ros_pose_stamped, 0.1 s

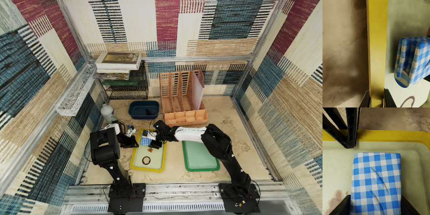R 287 191 27, 12 66 -75, 99 -13 5, 59. L 258 291 24, 4 -50 -86, -9 -86 50, 15. Camera -160 91 882, 66 3 -75, 1 -100 -3
right_pose: {position: {x: 0.2868, y: 0.1912, z: 0.0273}, orientation: {x: -0.695, y: -0.624, z: -0.282, w: 0.219}}
right_gripper: {position: 0.0592}
left_pose: {position: {x: 0.2577, y: 0.2913, z: 0.0238}, orientation: {x: 0.965, y: -0.040, z: 0.034, w: 0.259}}
left_gripper: {position: 0.0154}

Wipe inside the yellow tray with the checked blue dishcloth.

right_pose: {position: {x: 0.2420, y: 0.1863, z: 0.0021}, orientation: {x: -0.713, y: -0.619, z: -0.249, w: 0.214}}
right_gripper: {position: 0.0185}
left_gripper: {position: 0.0000}
